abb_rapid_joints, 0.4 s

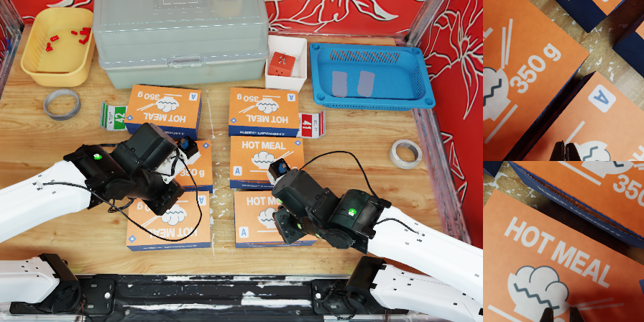R joints 55 53 35 -47 11 23, 151 -142 92, 40 23 -89, 49 -87 -1, 9. L joints -46 72 47 -39 5 -1, 193 88 98, 24 -35 -91, -72 -69 8, 0. Camera -128 -16 852, 47 -4 -88, -1 -100 5
T_ROB_R: MoveAbsJ [55.1,53.4,35.4,-46.8,11.2,22.8], vmax, fine, tool0;
T_ROB_R: g_MoveTo 9.5;
T_ROB_L: MoveAbsJ [-45.5,71.8,46.8,-39.4,4.7,-1.4], vmax, fine, tool0;
T_ROB_L: g_MoveTo 0.0;

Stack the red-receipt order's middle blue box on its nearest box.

T_ROB_R: MoveAbsJ [26.9,56.8,36.9,-42.7,-12.5,-21.9], vmax, fine, tool0;
T_ROB_R: g_MoveTo 28.8;
T_ROB_L: MoveAbsJ [-42.8,85.6,59.9,-43.0,9.4,-14.4], vmax, fine, tool0;
